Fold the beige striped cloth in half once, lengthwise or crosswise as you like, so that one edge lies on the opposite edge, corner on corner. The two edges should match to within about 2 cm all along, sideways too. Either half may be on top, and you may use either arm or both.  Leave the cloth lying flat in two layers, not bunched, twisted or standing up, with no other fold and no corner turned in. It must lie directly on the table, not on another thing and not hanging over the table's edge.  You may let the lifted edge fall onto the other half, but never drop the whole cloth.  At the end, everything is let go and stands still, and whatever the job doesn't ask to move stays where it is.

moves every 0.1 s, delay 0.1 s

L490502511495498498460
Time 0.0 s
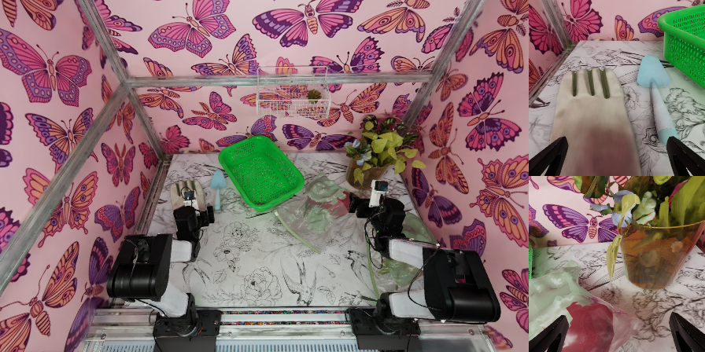C551 R588688378492528596600505506091 L427702374486540590599502514091

L480503522489497496460
L475502529487496496474
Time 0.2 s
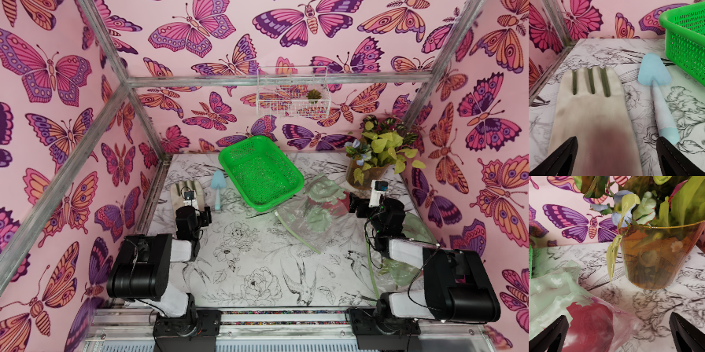C551 R588688378492528596600505506091 L425702376485544589599502516052

L474504532485496494494
L477514527481497493500
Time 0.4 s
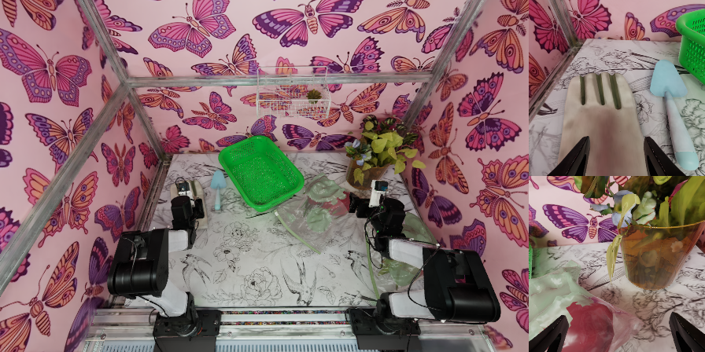C551 R588688378492528596600505506091 L420700383482547586598502519047

L479518523480497493500
L478517523479496493500
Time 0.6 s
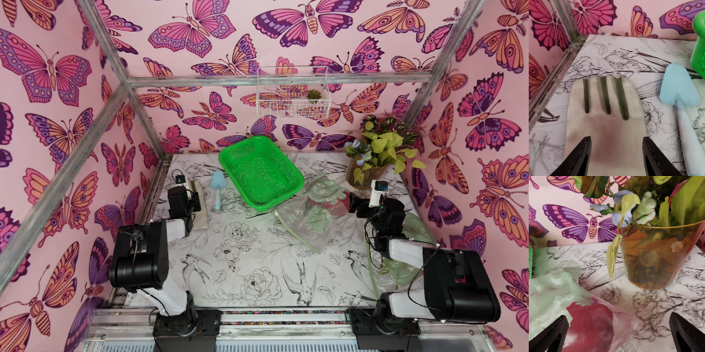C551 R588688378492528596600505506091 L415701388482555582598501522047

L478516522479496492500
L479515521481496492500
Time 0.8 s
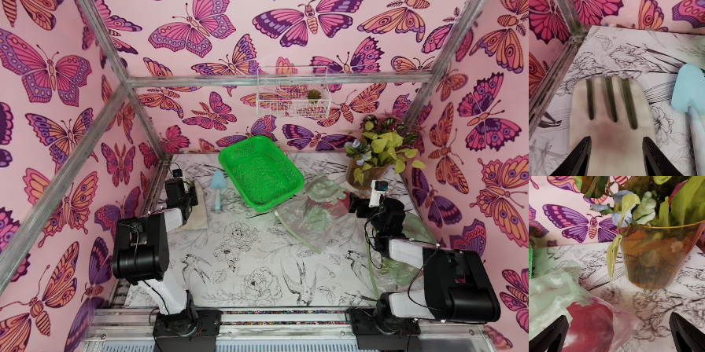C551 R588688378492528596600505506091 L412702394481562576597500524047

L486514510485497494500
L490514504486498494500
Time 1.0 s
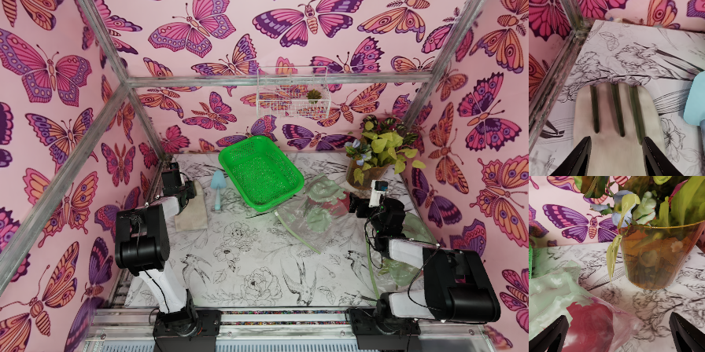C551 R588688378492528596600505506091 L409702397481566573597500526047

L491513504487499495500
L489508510489498495500
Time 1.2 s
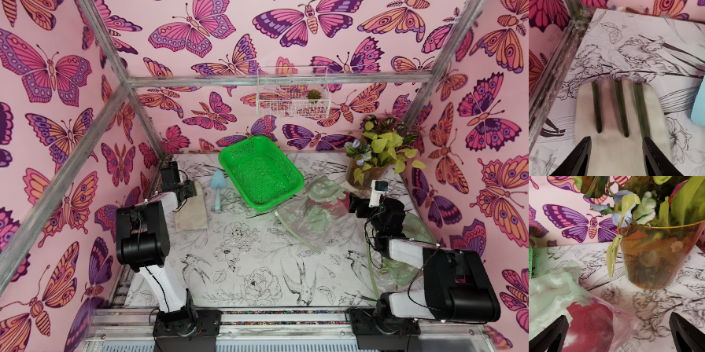C551 R588688378492528596600505506091 L407705398482572567596500526047

L489506509491498496500
L492506506492498496500
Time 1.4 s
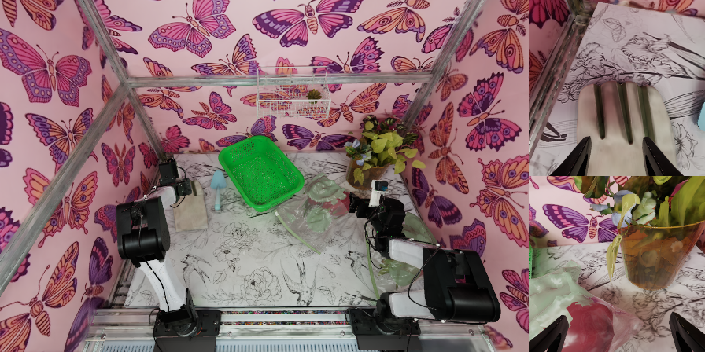C551 R588688378492528596600505506091 L405705400482574565596500527047

L494506504493499497500
L494505505494499497500
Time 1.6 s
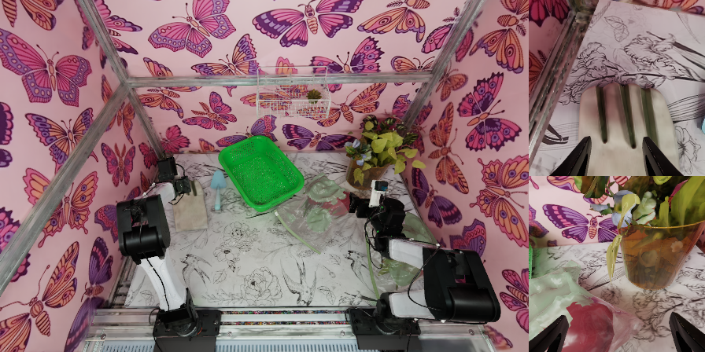C551 R588688378492528596600505506091 L404705401482576562596499528047

L493505505495498497500
L493503506495498497500
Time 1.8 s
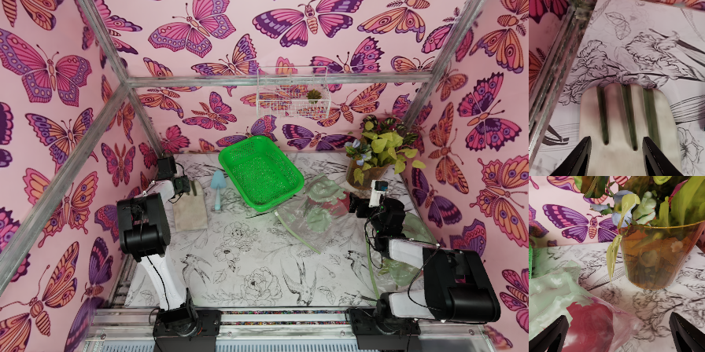C551 R588688378492528596600505506091 L403706403483578560596500529047

L494503505496498497500
L496503503497499498500
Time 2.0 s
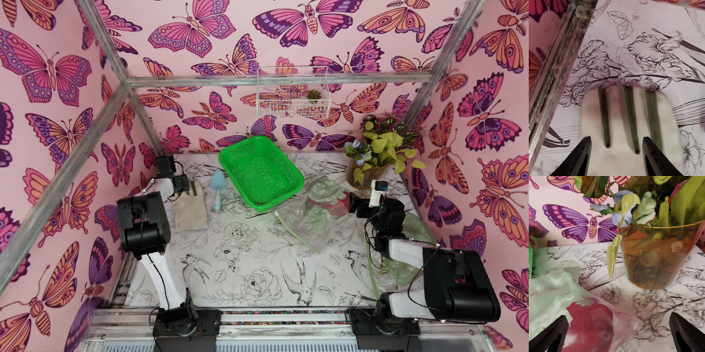C551 R588688378492528596600505506091 L402706404483580558596499529047

L498503501
L498503501
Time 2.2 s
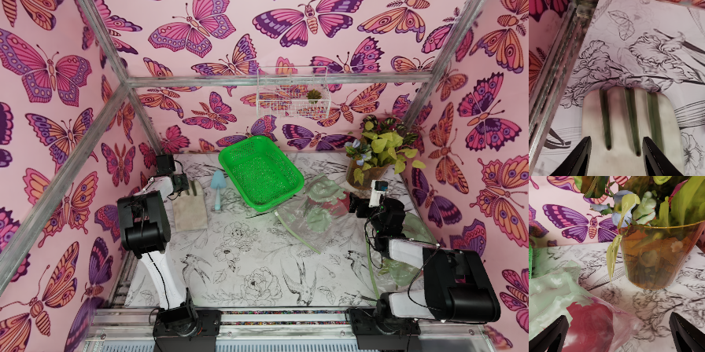C551 R588688378492528596600505506091 L402706403483580557596499530047

L498502502
L498501502
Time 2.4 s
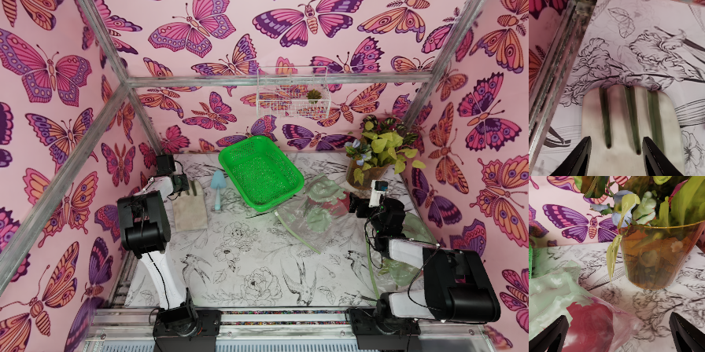C551 R588688378492528596600505506091 L402706403483581557596499530047

L498500502
hold
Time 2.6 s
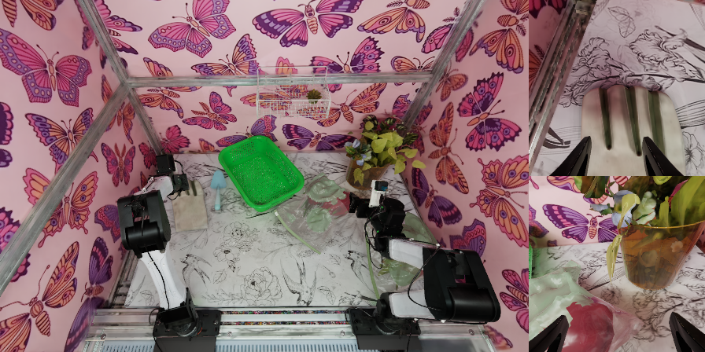C551 R588688378492528596600505506091 L402707403483581556595499530047

hold
hold
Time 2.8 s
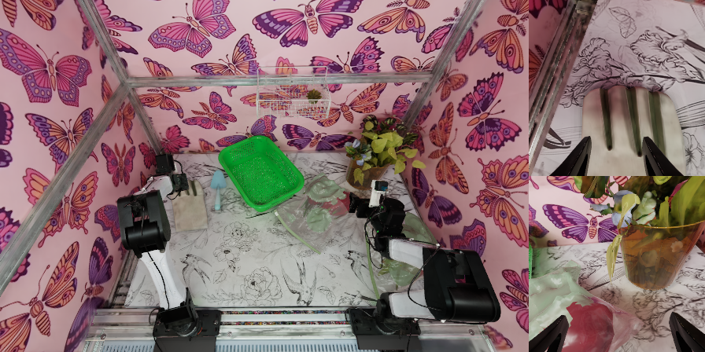C551 R588688378492528596600505506091 L402706404483581556595499530047

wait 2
L498508511498500499500
L495514521496501498500
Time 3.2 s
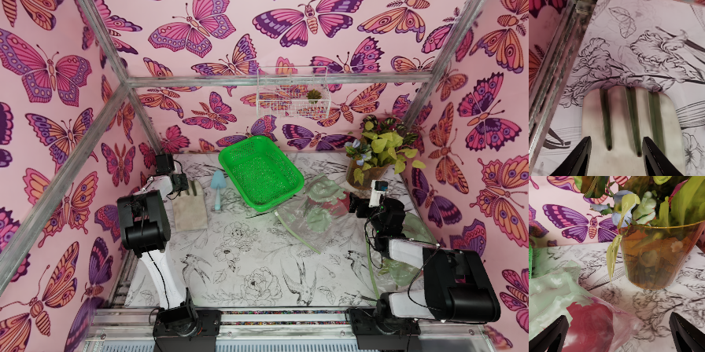C551 R588688378492528596600505506091 L402707404484581556595499530047

L496514520496501499500
L497517515494501498500
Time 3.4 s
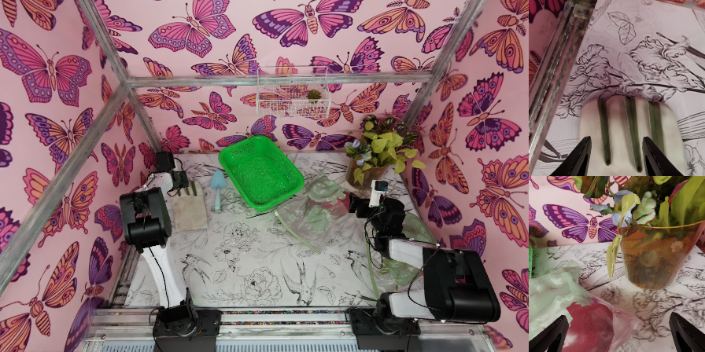C551 R588688378492528596600505506091 L400709410484582555595498530047

L498515510494501499500
L498512513495501499500
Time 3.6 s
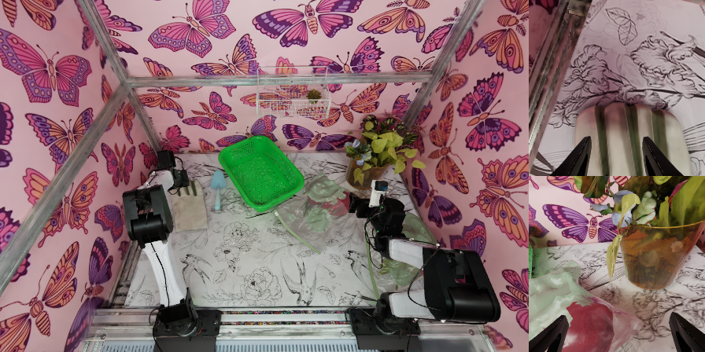C551 R588688378492528596600505506091 L400711412485583553595498530047

L499512509495501499500
L500513504496501499500
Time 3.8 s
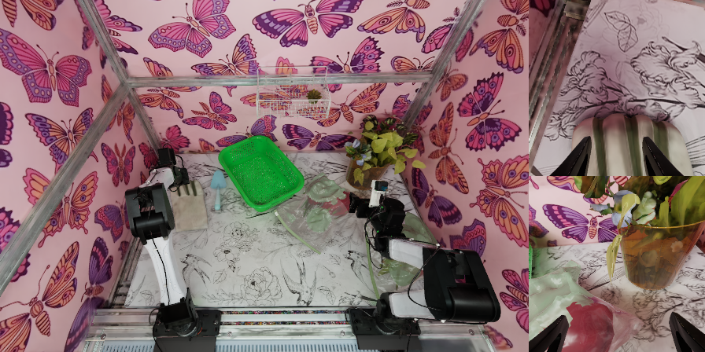C551 R588688378492528596600505506091 L399713415486584552595498530047

L500513501497501499500
L501513499
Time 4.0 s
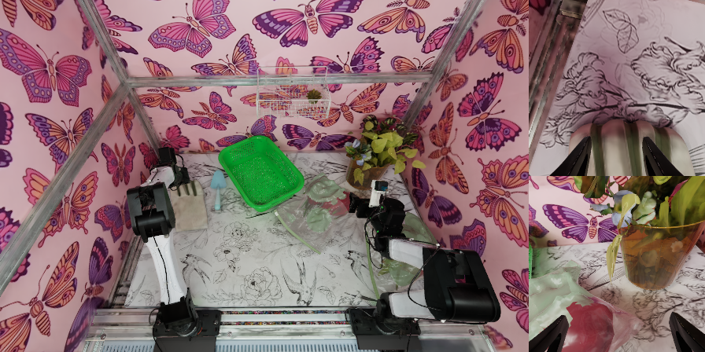C551 R588688378492528596600505506091 L399715416486585551596498529047

L500511500
L500507501
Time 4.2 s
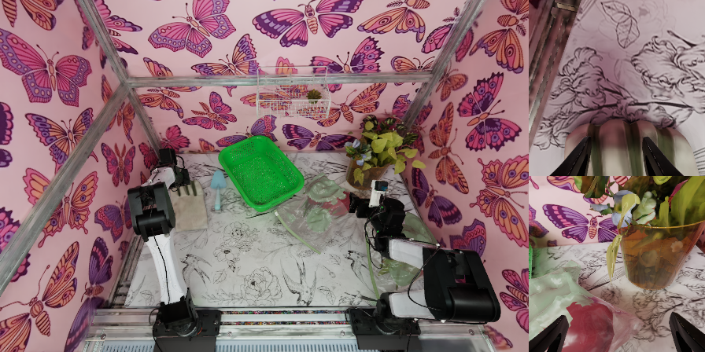C551 R588688378492528596600505506091 L399717415487586550596498529047

L499506502
L499506502
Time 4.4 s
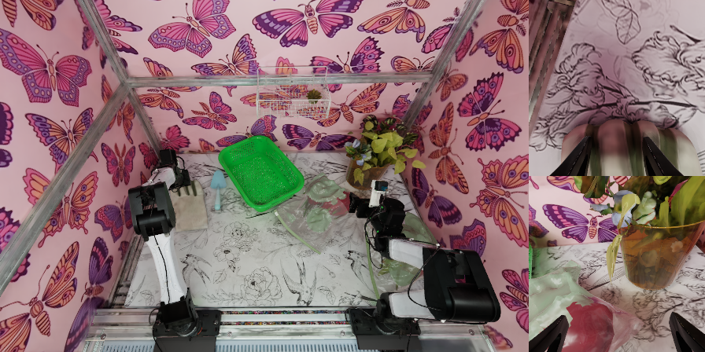C551 R588688378492528596600505506091 L399718415487586549596498529047

L499505502
L499504502
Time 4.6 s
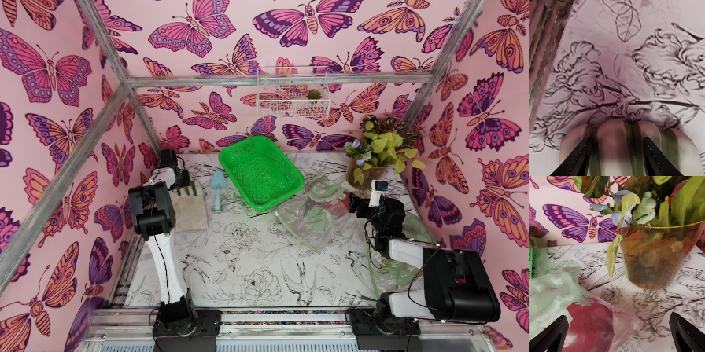C551 R588688378492528596600505506091 L399718415487586549596498529047

L499504502
L499504502
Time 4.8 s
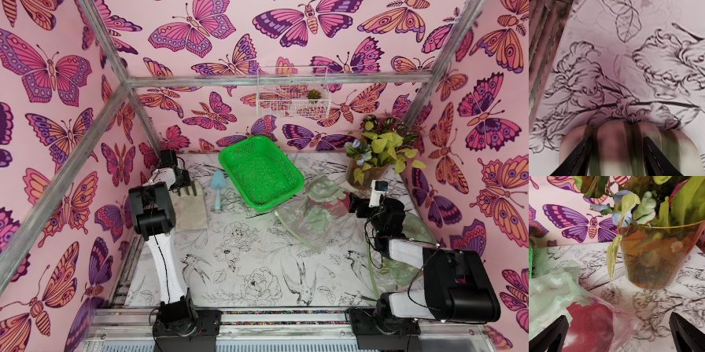C551 R588688378492528596600505506091 L399718415487586549596498529047

L499504501500500501495
L499504501500500501495
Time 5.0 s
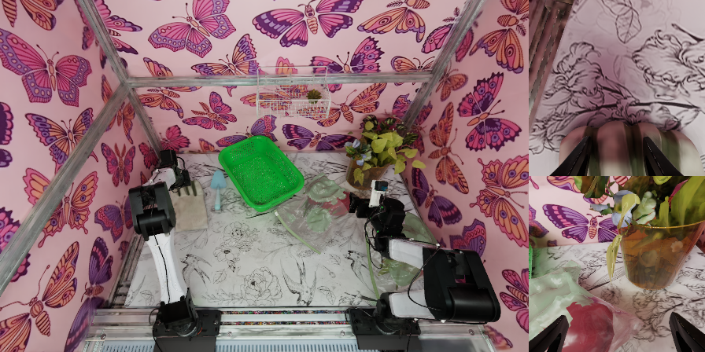C551 R588688378492528596600505506091 L399719416487586549596498529046

L499503501500500501494
L500502501501500501494
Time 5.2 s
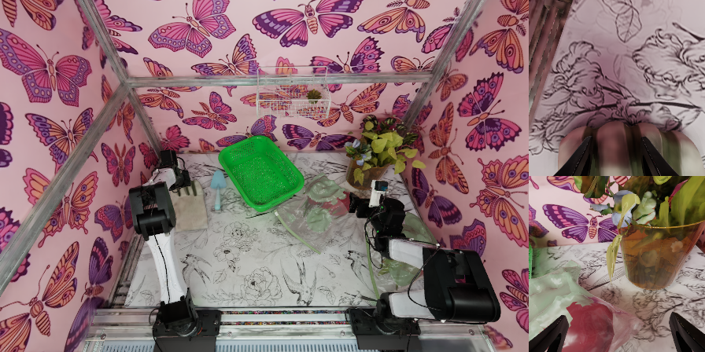C551 R588688378492528596600505506091 L399719416487586549596498529042

L499502501500500501494
L500502500500500501494
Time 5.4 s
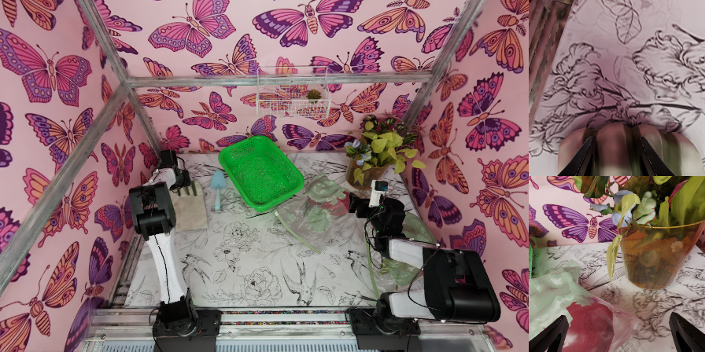C551 R588688378492528596600505506091 L399719416487586550596498529038

L500502499499500501494
L501502498499500500494
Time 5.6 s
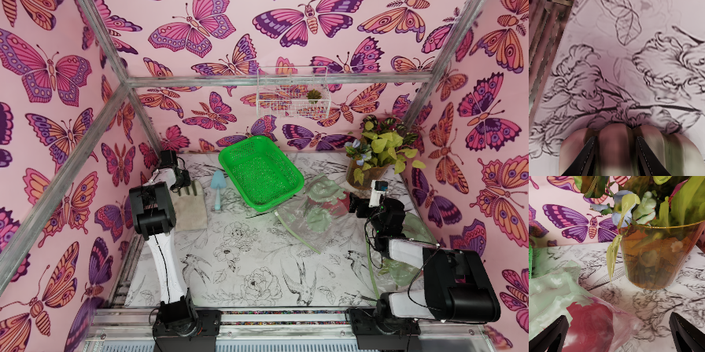C551 R588688378492528596600505506091 L399719416487585550596498529033

L501502498499500500494
L501502498499500500494
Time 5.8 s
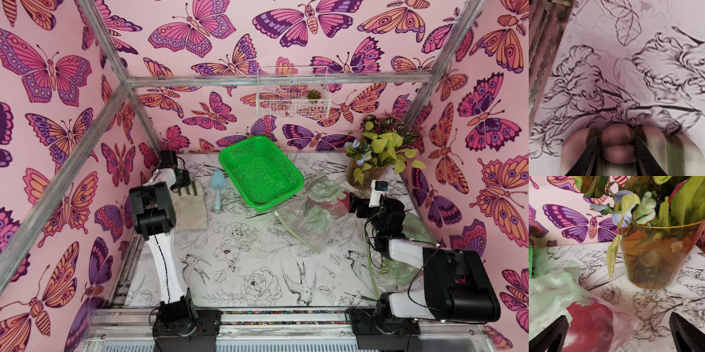C551 R588688378492528596600505506091 L399719416487585550596498529030

L501502498499500500495
L501502498499500500495
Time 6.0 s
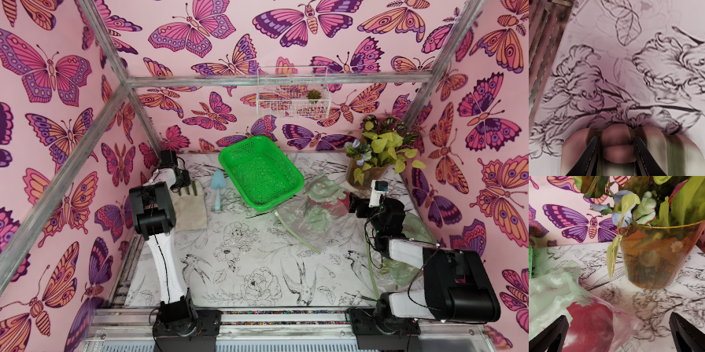C551 R588688378492528596600505506091 L399719416487585550596498529030

L501502498499500500507
L500502498
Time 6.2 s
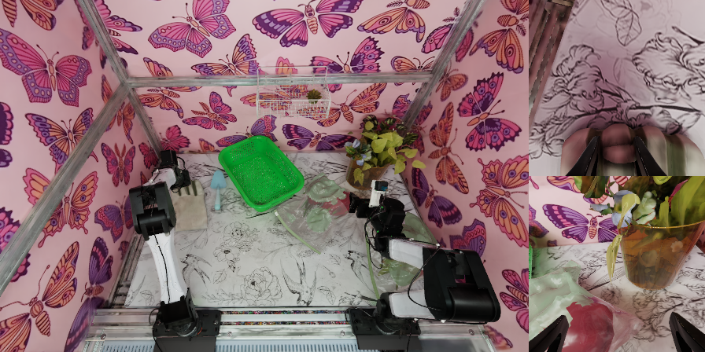C551 R588688378492528596600505506091 L399719416487585550596498529030

L500502498
L500502498
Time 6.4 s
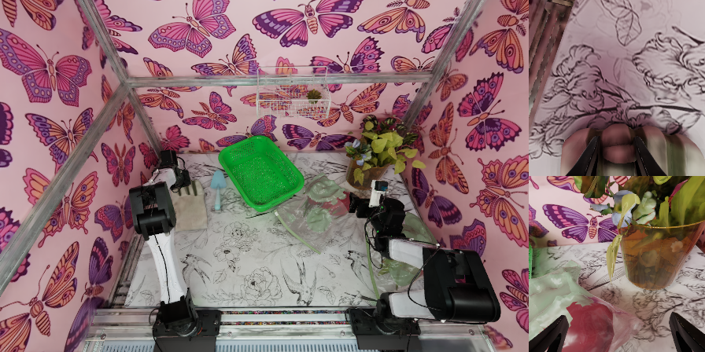C551 R588688378492528596600505506091 L399719416486586550596498530030

L500502498
L500502498
L500501498
L501501498
L501501498
L500501499
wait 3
L501490496501500500500
L502480494503500501500
L504461488508501502500
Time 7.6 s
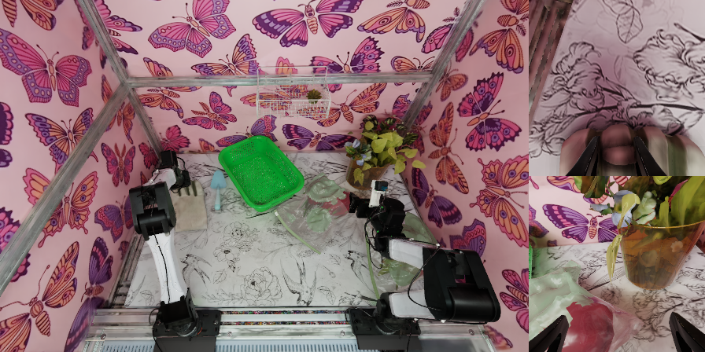C551 R588688378492528596600505506091 L399720415486586550596498530030

L505440483513502504500
L505422483520503505500
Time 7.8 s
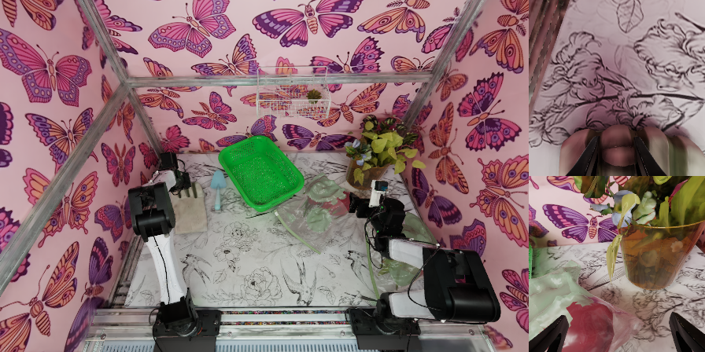C551 R588688378492528596600505506091 L400719411487587548596498530030

L501426500521503506500
L501419505526505507500
